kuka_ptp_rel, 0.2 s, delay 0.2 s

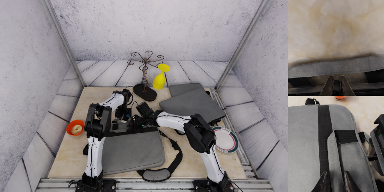R joints 47 126 91 -16 -32 -32, 310 154 77, -2 75 -66, 100 1 -1, 26. L joints -15 128 99 -62 1 -19, 404 195 26, -2 0 -100, 7 -100 0, 10. Camera -128 63 876, 66 0 -75, 0 -100 1

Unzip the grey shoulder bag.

R: PTP_REL {A1 -0.31, A2 0.80, A3 1.30, A4 -2.21, A5 0.40, A6 -1.84}
R: GRIP(51.9)
L: PTP_REL {A1 0.01, A2 -0.03, A3 -0.08, A4 0.06, A5 0.01, A6 0.02}
L: GRIP(0.0)
